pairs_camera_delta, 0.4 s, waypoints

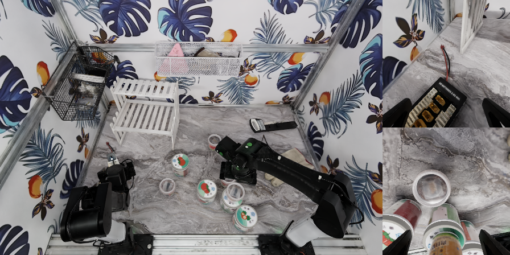R 180 206 805, 6 53 85, 98 15 -16, 88. L -347 180 919, -42 -36 83, 90 -27 34, 94. Camera 892, 0 -62 -78

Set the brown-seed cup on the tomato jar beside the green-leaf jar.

R: position x=-13 y=-10 z=+27 rotation rx=-0.5 ry=-3.4 rz=-2.0 grip=+1
